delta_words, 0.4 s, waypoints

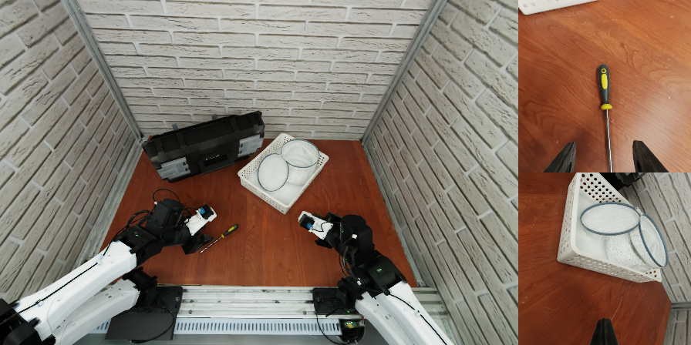R 205 655 335, -31 46 83, 45 -70 56, 0. L -156 718 302, 55 74 38, 58 -2 -81, 49. Camera 816, 2 79 62, 100 -3 0

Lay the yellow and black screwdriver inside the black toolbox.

R right 0 tipaway 0 L down 37 near 11 tipaway 2 ccw 4 tipright 1 open 1
